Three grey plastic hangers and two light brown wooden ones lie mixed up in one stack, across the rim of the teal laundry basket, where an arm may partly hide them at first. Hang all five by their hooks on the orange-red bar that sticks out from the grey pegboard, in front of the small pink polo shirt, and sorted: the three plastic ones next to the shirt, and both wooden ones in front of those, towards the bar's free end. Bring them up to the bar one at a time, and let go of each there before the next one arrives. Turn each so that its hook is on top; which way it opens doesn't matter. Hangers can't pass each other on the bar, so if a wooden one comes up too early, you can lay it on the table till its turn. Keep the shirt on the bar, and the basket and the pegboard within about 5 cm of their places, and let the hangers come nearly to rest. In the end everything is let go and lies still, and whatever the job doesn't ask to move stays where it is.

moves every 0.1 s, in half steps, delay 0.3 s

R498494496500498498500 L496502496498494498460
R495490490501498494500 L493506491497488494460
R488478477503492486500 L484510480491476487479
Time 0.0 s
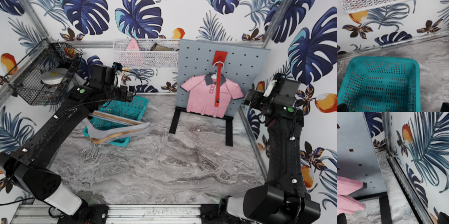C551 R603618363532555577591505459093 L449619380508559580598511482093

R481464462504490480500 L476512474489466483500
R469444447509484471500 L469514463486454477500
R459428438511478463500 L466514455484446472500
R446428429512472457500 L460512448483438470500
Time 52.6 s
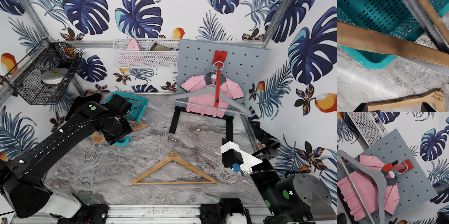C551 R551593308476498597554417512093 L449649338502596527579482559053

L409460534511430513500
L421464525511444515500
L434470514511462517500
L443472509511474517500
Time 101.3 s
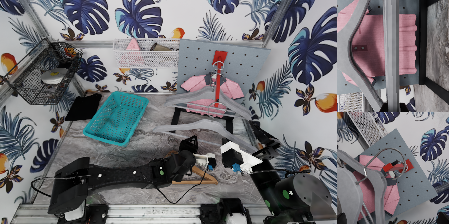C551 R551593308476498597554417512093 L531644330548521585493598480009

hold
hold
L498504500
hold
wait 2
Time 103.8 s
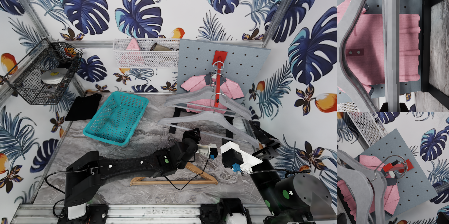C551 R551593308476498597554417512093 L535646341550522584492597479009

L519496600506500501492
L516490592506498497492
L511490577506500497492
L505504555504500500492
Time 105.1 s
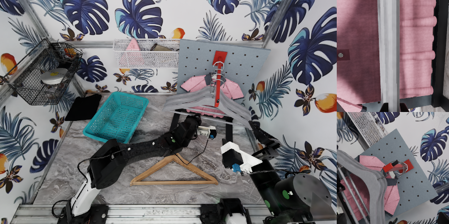C551 R551593308476498597554417512093 L540651366548521585493598479009

L500496504
hold
hold
hold
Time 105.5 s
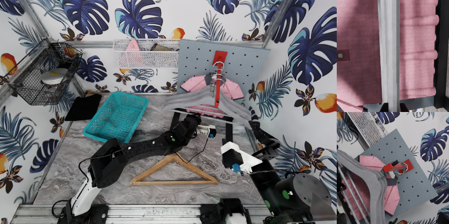C551 R551593308476498597554417512093 L540651367549521585492598481009

L500498500500498498524
L500498500500498498524
L500500500500498500519
L498506498
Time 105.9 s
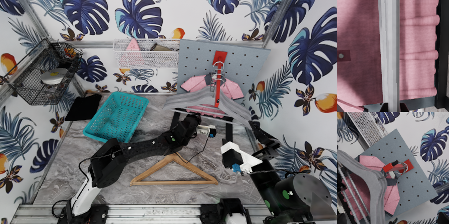C551 R551593308476498597554417512093 L540651367549520585492598481011

L498508498
L498510498
L500510498
L497506488498500504521
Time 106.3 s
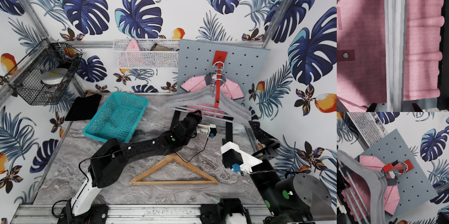C551 R551593308476498597554417512093 L540649367549518585494598482032

L494502479498500502521
L490496473498500502511
L487492465
L485476446
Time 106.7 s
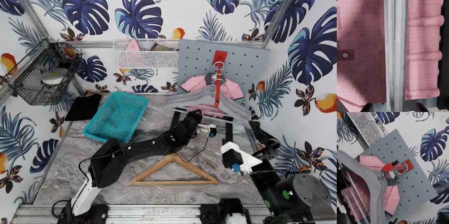C551 R551593308476498597554417512093 L540650367549519585494598482047

L480456432
L468452413497498494500
L459456402491496493500
L440484388476490494500
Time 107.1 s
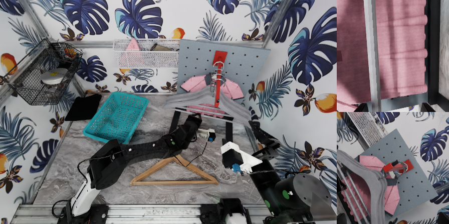C551 R551593308476498597554417512093 L539654363548523585489597480053

L424512381462486499500
L411536374452482502500
L401552369443480505500
L397562368439478509500
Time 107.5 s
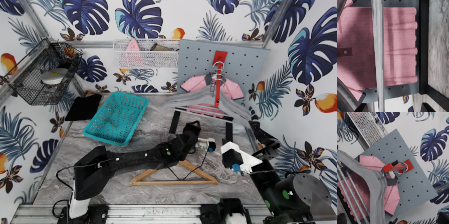C551 R551593308476498597554417512093 L534651347548527583491596474053

L393566370437478510500
L391570374437478512500
L387572373434478514500
L391568374434478514500
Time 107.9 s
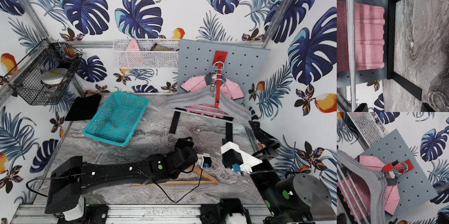C551 R551593308476498597554417512093 L524655326543548576492586450053

L395564374434480514500
L402556389442482515500
L408548401449484513500
L425538423459486512500
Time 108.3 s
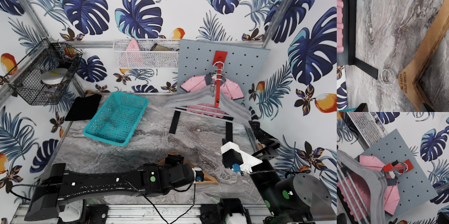C551 R551593308476498597554417512093 L513663308535570562495568427053

L437528440467488511500
L451516462479492508500
L460510474487496507500
L467506483491498505500
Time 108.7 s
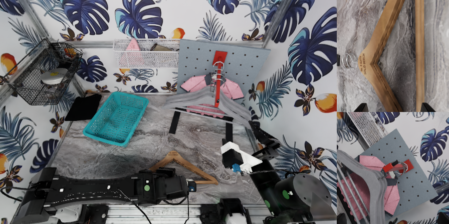C551 R551593308476498597554417512093 L504669295529584547498549413053

L471502487493500505500
L473502490495500506500
L473502490497500506500
L477500492
